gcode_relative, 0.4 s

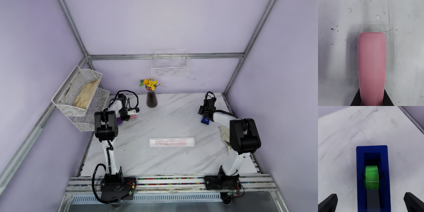R 463 -321 82, 63 -31 -71, -45 -89 -1, 93. L 458 318 25, 16 -3 -99, -93 -34 -14, 22. Camera -146 61 888, 65 0 -76, -2 -100 -1

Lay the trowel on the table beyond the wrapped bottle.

T1 G91 G1 X6.3 Y-4.0 Z-10.4 A0.1 B0.5 C0.0 S93.4
T2 G91 G1 X-24.2 Y-36.2 Z3.9 A-0.1 B-0.4 C-6.5 S0.0
